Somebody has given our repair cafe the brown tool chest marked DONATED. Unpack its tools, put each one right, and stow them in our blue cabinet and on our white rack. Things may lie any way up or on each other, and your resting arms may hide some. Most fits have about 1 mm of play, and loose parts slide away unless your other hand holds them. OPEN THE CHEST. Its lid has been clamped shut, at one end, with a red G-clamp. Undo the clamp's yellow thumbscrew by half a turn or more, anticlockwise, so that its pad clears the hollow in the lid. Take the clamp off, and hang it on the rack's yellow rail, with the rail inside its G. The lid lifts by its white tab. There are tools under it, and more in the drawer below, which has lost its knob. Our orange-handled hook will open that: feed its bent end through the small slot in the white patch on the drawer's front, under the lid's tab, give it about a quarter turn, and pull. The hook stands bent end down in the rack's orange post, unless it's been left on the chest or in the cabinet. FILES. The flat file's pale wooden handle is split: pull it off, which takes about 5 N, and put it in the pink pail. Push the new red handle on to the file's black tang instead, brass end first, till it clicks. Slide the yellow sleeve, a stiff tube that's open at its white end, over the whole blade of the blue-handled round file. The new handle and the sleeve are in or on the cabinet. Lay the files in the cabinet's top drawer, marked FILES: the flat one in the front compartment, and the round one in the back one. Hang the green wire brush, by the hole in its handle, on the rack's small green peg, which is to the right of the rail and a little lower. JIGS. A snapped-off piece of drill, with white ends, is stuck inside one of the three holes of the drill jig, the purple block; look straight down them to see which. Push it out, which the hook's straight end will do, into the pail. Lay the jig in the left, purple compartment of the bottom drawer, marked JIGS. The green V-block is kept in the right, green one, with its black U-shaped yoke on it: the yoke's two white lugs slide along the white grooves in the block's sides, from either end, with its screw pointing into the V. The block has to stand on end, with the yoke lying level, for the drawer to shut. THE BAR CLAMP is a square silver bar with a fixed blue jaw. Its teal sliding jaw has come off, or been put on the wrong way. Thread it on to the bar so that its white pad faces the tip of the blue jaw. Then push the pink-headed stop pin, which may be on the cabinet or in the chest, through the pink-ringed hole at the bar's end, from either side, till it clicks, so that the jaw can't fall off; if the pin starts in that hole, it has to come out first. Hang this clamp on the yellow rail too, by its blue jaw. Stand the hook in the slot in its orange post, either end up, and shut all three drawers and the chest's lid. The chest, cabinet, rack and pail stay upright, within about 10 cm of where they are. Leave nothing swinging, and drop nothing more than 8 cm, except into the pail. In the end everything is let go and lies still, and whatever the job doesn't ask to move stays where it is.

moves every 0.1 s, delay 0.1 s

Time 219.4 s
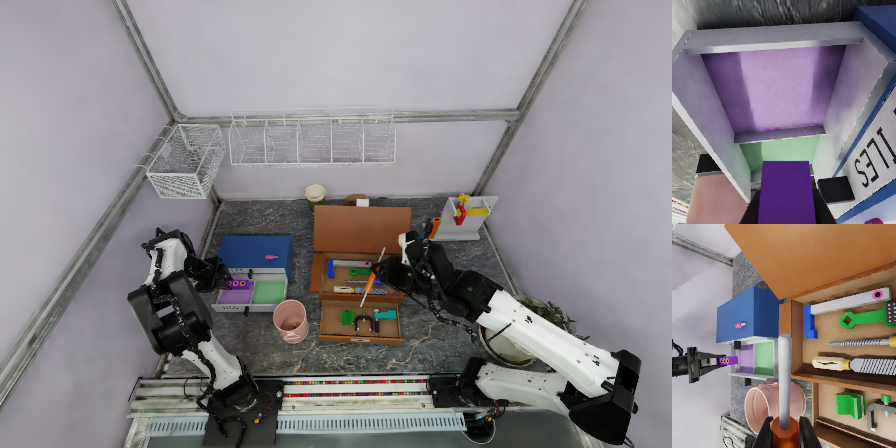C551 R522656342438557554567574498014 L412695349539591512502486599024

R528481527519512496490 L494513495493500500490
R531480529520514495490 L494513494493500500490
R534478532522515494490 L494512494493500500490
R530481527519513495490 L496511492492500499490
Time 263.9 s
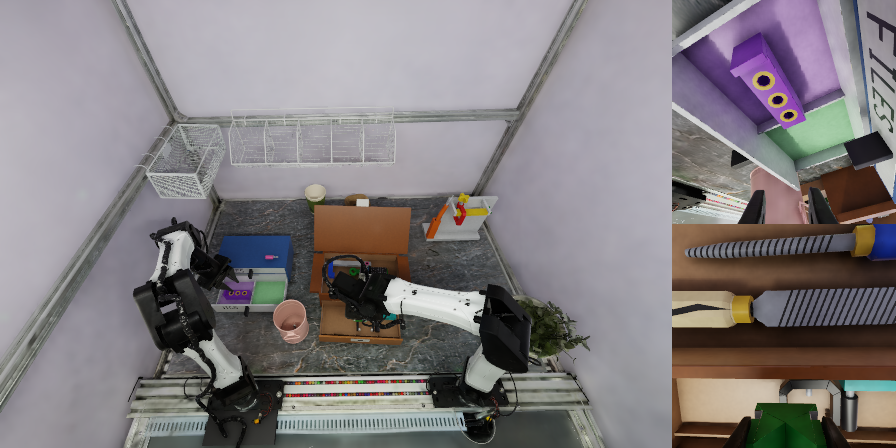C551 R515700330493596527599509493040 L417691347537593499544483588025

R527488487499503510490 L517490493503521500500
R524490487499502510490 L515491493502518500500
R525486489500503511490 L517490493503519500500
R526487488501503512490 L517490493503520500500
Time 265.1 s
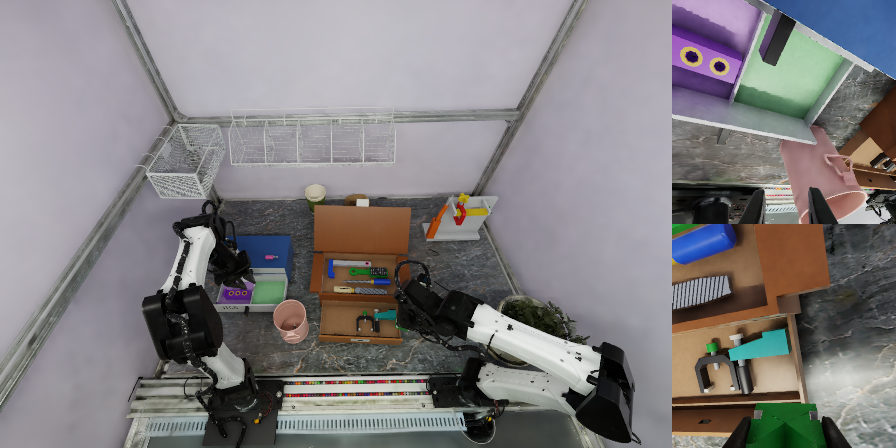C551 R547694322481593532594527477040 L432682344531595493588474540025

R515498490500503507490 L520495492506528501500
R512498491500502507490 L520497491505528500500
R510498492500502507490 L519498491505528500500
R507498492500501506490 L519499491505529500500
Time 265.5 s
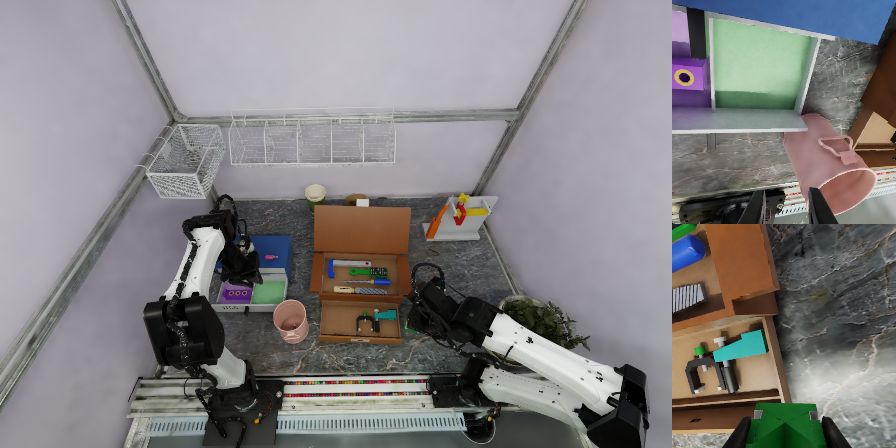C551 R552693320480592534591530473040 L438680343529596494595472516025

R505498493500501506490 L519499491505530500500
R501498495500500505490 L520500491504530500500
R498499496500499505490 L519501491504530500500
R496499497500499505490 L519501491504529500500
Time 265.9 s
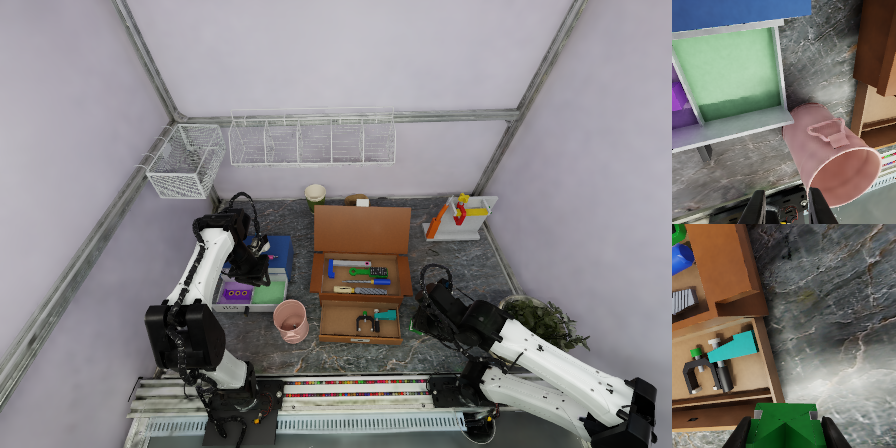C551 R556693319480591536590532470040 L445678341526596493595473483025

R495499497500499505490 L519501492504529500500
R495499497500499505490 L519501492504528500500
R495499497500498505490 L519501492503528500500
R495499498500498504490 L518501493503526500500
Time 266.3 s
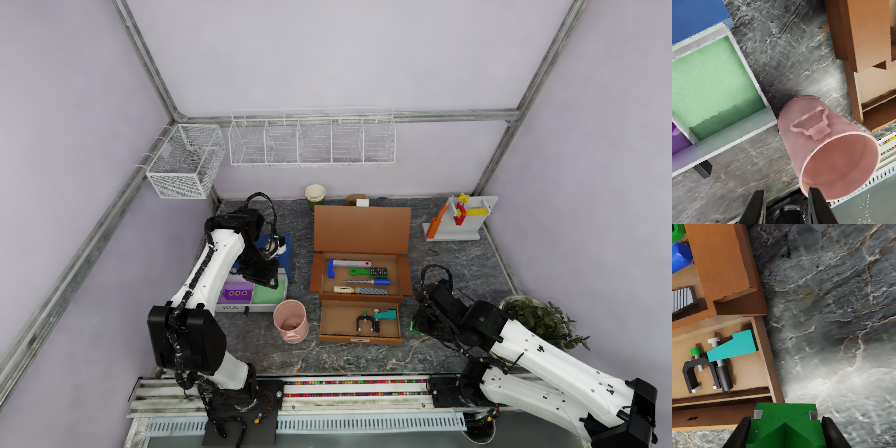C551 R555693319479591535590532470040 L451677340524597491586475456025

R496499500500499503490 L516501494503523500500
R497499501 L513501495502520500500
R498499502 L508501497501514499500
R498499502 L508501497501512499500
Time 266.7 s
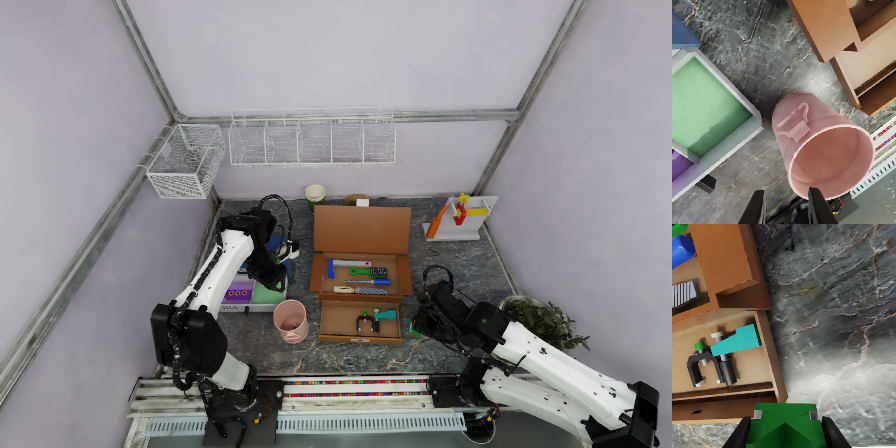C551 R555693318476591534589535470040 L456677338521597489575476438025

R499499501 L509500497501511499500
L511500497501512500500
L512500497501512500500
L509500498501510500500
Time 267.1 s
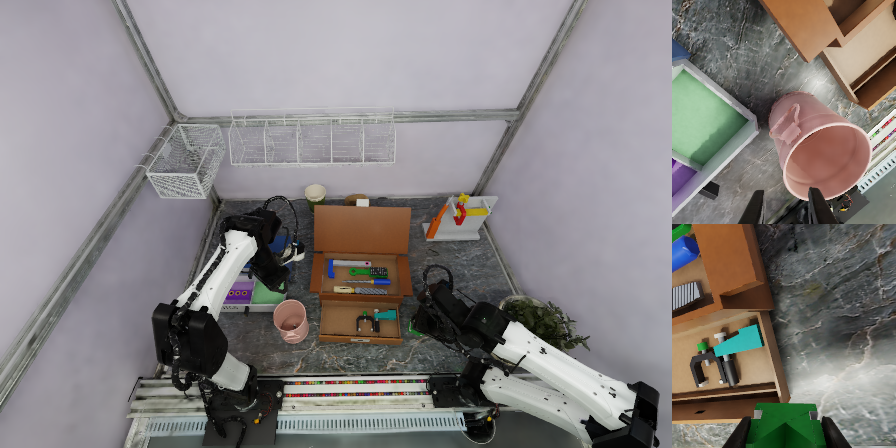C551 R554693318475591535589535470040 L458677338520597488569477431025

L506501499500507499500
L503501500499505499500
L503501500499503499500
L503501500
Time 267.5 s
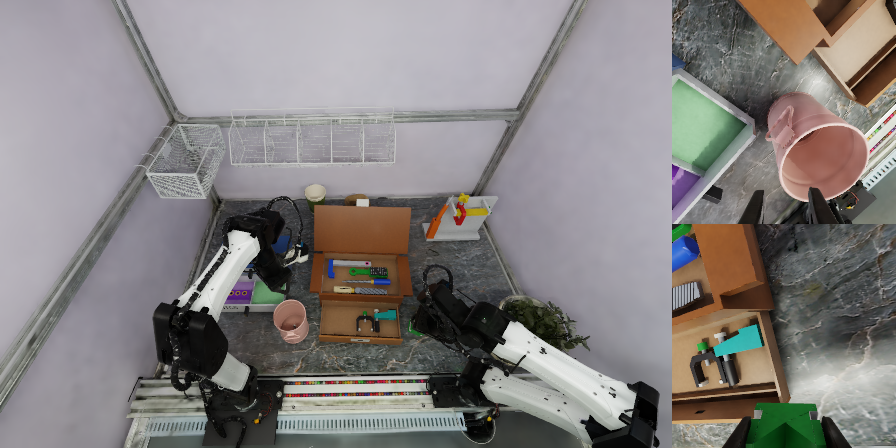C551 R554693318475591535589535470040 L459677337520597488565478427025

L503502499
L503502499
L503502500
L503502500
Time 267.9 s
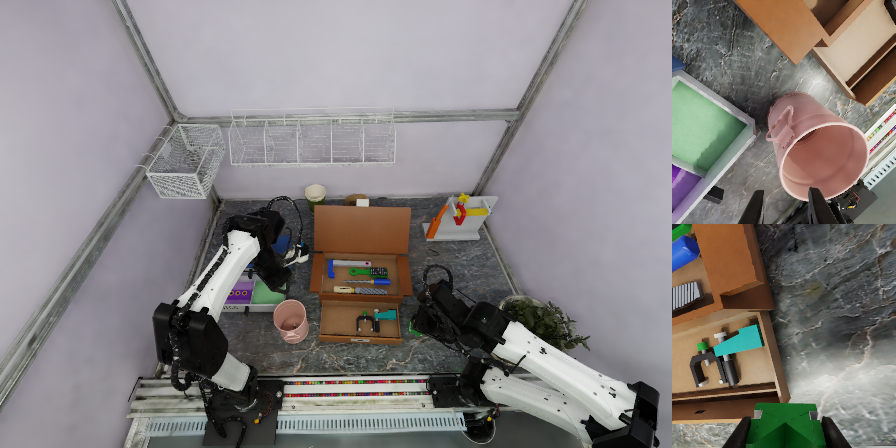C551 R554693318475591535589535471040 L459677337520597488564478426025

L502502500
hold
hold
hold
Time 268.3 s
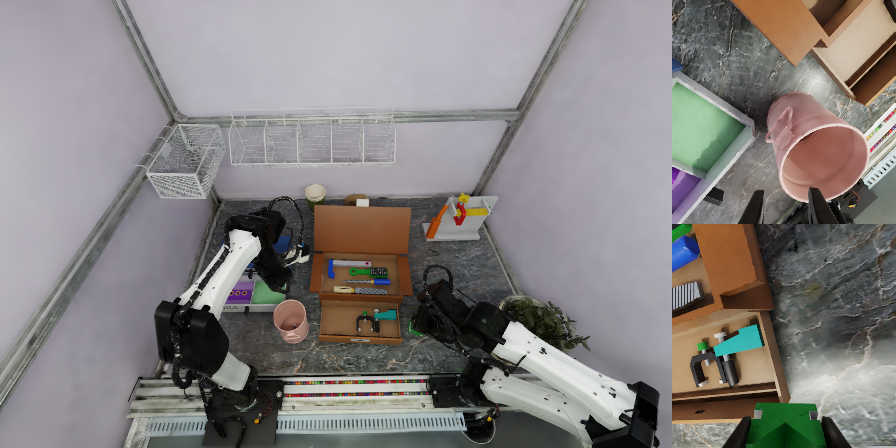C551 R554693318475591535589535471040 L459677337520597487563477426025

L505500498501509500500
L510500498503517500500
L514501497503524500500
L515501498504526500500
